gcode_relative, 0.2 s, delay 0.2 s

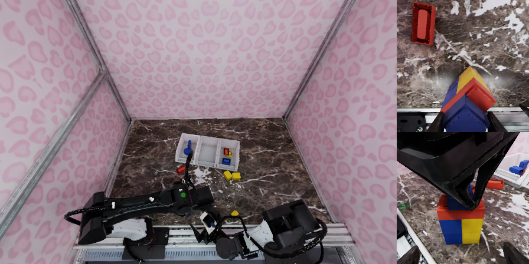R 59 64 83, 69 69 -22, 70 -71 0, 89. L 104 112 115, 26 0 -96, -1 -100 0, 44. Camera -116 58 889, 64 1 -77, -1 -100 -1

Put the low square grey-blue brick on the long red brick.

T1 G91 G1 X-0.1 Y0.1 Z-0.3 A0.0 B0.0 C0.0 S91.0
T2 G91 G1 X5.4 Y-6.9 Z8.4 A-2.4 B-2.2 C0.1 S66.7
